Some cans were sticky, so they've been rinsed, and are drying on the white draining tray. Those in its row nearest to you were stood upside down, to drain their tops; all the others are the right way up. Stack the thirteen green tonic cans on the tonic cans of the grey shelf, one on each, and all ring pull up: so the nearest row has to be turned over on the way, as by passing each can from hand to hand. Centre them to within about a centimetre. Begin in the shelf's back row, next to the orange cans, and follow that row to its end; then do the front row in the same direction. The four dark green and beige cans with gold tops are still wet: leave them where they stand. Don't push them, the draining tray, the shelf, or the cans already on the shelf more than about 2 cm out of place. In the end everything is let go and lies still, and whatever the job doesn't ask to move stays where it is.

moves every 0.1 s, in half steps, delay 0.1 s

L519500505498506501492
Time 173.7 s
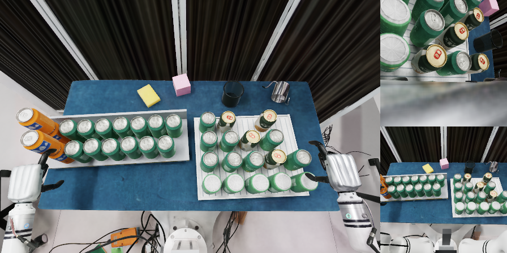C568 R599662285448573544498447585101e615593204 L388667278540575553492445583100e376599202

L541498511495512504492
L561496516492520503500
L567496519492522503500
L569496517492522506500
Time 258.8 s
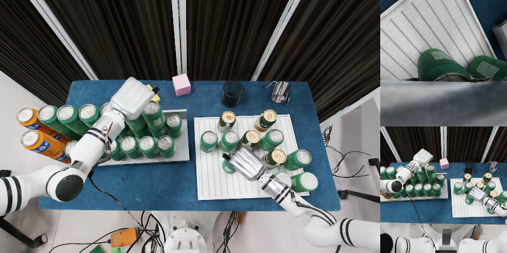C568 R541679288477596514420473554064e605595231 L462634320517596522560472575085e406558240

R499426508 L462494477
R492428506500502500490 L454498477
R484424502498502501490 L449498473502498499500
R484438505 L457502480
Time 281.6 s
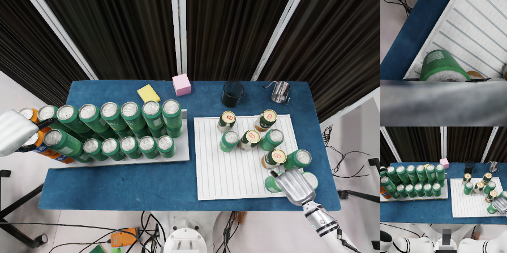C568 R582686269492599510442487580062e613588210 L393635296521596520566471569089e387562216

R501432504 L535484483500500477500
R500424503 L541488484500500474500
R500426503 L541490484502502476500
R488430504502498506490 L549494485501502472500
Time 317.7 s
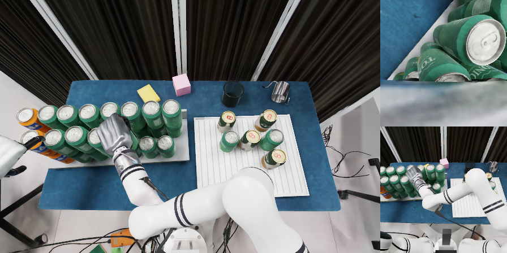C568 R445647300480596517430474567064e524584254 L387636281515596522554473580086e389555208

R492502506 L495502494
R495502506 L495502494502500499500
R495504504 L492502493
R495504504 L491502495
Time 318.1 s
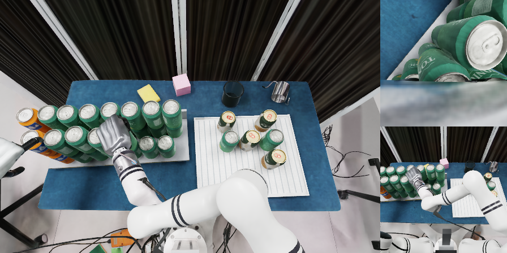C568 R444649300480596518430473567064e523586254 L386636280515596523554472579086e388556208

R498502504 L495500496
hold
hold
hold
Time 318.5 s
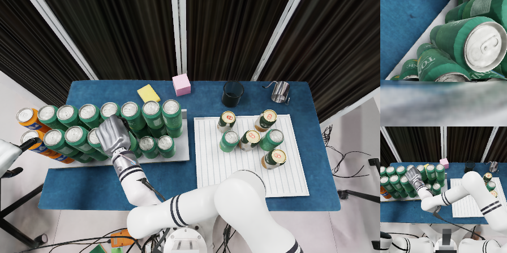C568 R443649301479596519431472566064e522587254 L386636280516596523554472579086e388556208

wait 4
R501500502502500499526
R501500502502500499526
R500500500500500500519
R499498498500500500506
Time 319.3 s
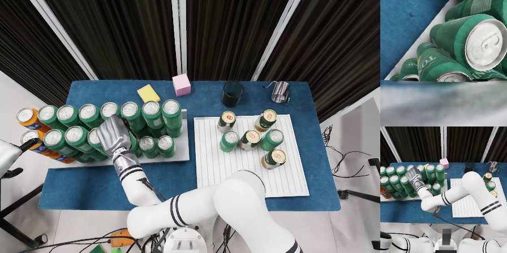C568 R443649301480596519431472566074e522587254 L385636280516596523554472579086e388556208

hold
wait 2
R500476500 L514500505
R500454500 L529502508500504497500
R502436503 L552502515499508496500
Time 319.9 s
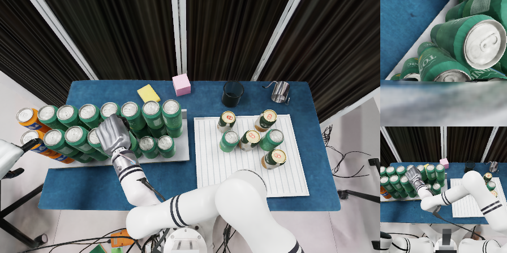C568 R444645301480596519431472567075e523584254 L388636280516596523555472579086e389556208

R508434501 L565504518498510494500
R522446503502500503500 L573502517498510494500
R534462504 L571502516499508496500
R548480506502502503500 L572502518498508494500
